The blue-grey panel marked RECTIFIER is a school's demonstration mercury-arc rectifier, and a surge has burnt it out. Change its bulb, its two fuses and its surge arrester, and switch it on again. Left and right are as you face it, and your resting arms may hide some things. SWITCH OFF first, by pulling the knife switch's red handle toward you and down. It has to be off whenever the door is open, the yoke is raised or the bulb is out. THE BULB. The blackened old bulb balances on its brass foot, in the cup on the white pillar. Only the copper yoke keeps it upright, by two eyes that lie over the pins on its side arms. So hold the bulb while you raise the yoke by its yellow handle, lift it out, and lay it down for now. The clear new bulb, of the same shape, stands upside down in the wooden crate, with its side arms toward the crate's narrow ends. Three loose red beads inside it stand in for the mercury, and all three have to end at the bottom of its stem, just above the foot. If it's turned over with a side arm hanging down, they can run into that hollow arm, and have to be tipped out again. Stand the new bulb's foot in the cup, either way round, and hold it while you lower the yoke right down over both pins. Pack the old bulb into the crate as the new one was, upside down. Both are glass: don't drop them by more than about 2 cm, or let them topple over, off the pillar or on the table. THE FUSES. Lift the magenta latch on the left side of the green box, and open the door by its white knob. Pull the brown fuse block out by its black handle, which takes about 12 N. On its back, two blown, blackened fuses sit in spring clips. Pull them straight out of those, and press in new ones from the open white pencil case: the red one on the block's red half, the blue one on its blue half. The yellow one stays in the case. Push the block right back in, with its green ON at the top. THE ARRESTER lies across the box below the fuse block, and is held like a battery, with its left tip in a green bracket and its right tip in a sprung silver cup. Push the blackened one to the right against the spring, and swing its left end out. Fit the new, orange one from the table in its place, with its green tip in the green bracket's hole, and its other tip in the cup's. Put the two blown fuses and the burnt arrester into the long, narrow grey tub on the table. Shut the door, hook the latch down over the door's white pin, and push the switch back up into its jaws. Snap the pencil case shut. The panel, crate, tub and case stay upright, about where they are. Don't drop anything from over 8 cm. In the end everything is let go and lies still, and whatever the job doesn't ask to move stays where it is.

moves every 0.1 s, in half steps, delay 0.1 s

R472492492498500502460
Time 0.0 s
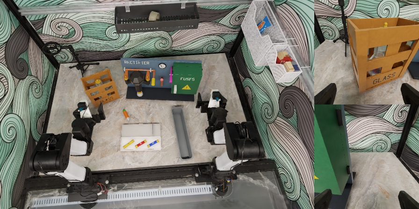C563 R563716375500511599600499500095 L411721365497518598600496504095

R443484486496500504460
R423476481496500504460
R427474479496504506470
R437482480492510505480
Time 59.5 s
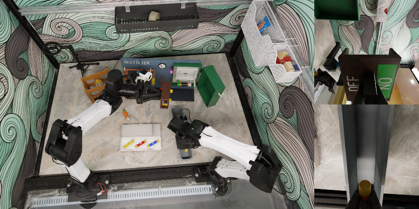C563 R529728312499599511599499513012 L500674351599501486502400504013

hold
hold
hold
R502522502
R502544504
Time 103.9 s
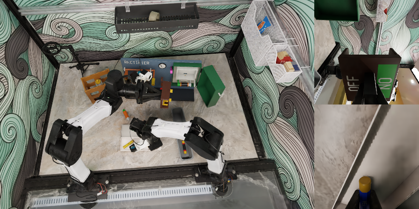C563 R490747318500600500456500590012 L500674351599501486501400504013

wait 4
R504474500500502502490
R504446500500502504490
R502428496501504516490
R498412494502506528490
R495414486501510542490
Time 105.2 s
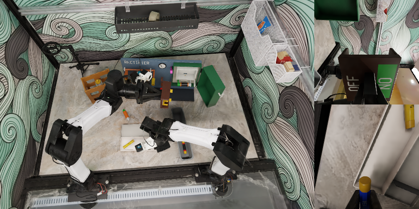C563 R495734313479598501463491592012 L500674351599501486501400504013

R471428490502516566490
R472424494502514566490
R474418498501514568490
R482414507501514568490
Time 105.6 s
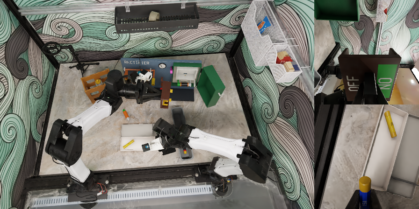C563 R496728309454589504474482595012 L500674351599501486501400504013

R491408511499512568490
R503400522499512568490
R512396527499508568490
R524394532500506566490
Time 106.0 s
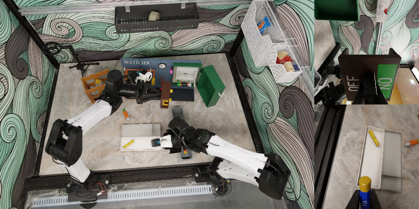C563 R500719311432572510490477597012 L500674351599501486501400504013

R532392532500502564490
R536390530500498564490
R538390527502494564490
R539390521504492564490
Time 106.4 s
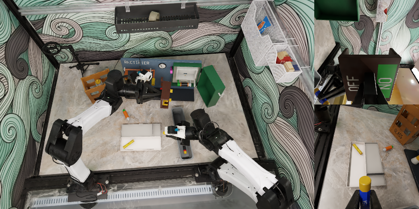C563 R508707320416551517508481598012 L500674351599501486501400504013

R541390517506490565490
R537386522504490560490
R534384530502488558490
R523382544499486552490
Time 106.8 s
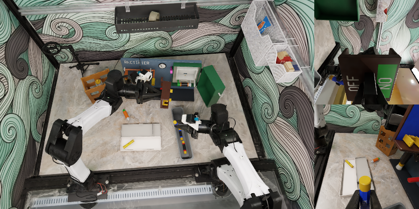C563 R516697326407529522519486597012 L500674351599501486501400504013

R516384557493486548490
R498392560491486538490
R488392559496488530490
R477404541505490520490
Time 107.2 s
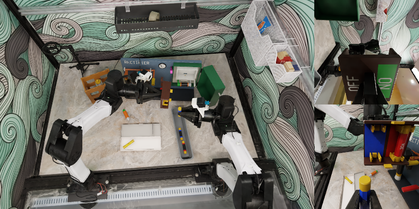C563 R519687338402508519520507598012 L500674351599501486501400504013

R474414522515492513490
R475432508517494509490
R481446511516498507490
R485456513514502505490
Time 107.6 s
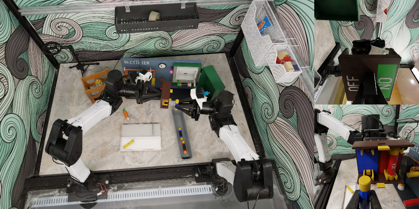C563 R515680341401502514514510598012 L500674351599501486501400504013

R483460513514504503490
R483460513516504503490
R483462515516506503490
R487466515514506503490
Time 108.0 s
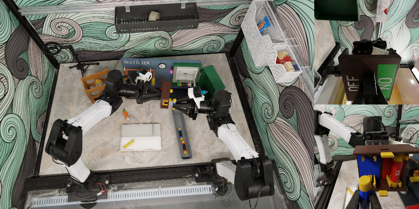C563 R512679341401501513513510599012 L500674351599501486501400504013

R493466514514506503490
R497466514516506503490
R499464512516506503490
R499464512516504503490
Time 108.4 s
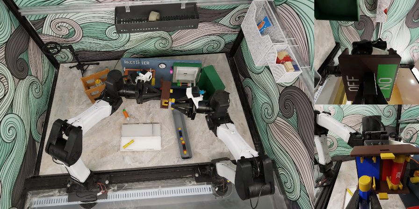C563 R511680342401501513513510599012 L500674351599501486501400504013

R499464510514504503490
R499470508514502503490
R500482504508502501490
R500492502
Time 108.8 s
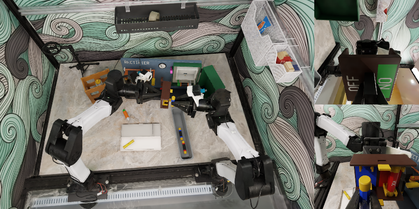C563 R511676343401499515515505599012 L500674351599501486501400504013

hold
hold
R500504498
hold
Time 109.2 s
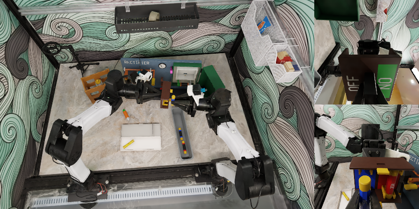C563 R511675343401499515515504599012 L500674351599501486501400504013

hold
hold
hold
hold
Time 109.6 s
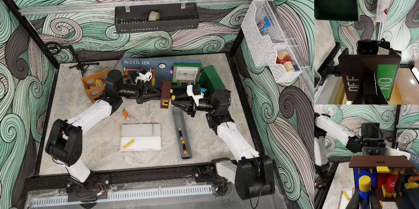C563 R511675343401500515515505599012 L500674351599501486501400504013

hold
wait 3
R494500502
R488498503498500502490
R490500503
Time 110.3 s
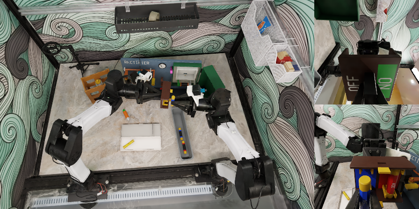C563 R511675343401500515515504599012 L500674351599501486501400504013

R495500508
R499500508
R499500508
R499502508
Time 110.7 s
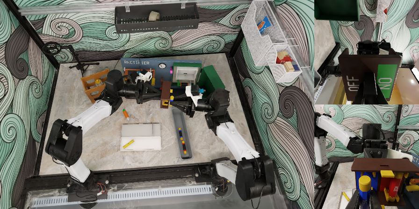C563 R510675343401499515515504599012 L500674351599501486501400504013

R500502506
R500500506
hold
hold
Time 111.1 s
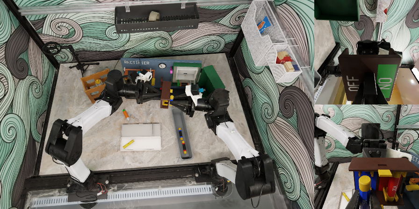C563 R510675343401499515515505599012 L500674351599501486501400504013

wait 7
R498500500
hold
hold
hold
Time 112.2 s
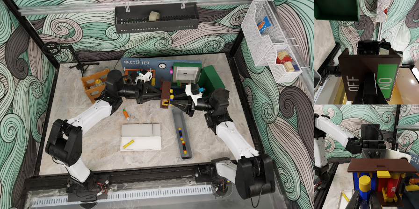C563 R510675344401499515515505599012 L500674351599501486501400504013

hold
R496502500
R494500502
R490500501
R488500503
R486502503
